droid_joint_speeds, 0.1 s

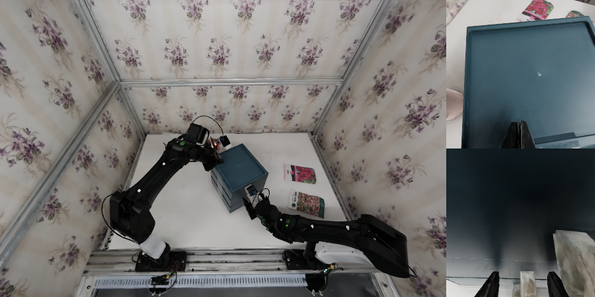R joints 60 70 21 18 32 8, 233 -68 120, 82 38 -43, 48 -87 15, 44. L joints -25 94 89 -50 30 34, 337 55 249, 25 -65 -72, -93 -37 1, 0. Camera -133 49 889, 65 0 -76, -1 -100 0

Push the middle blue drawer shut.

[0.00, 0.00, -0.01, 0.01, 0.00, 0.00, 0.49, 0.00, 0.00, 0.00, 0.00, 0.00, 0.00, 1.00]
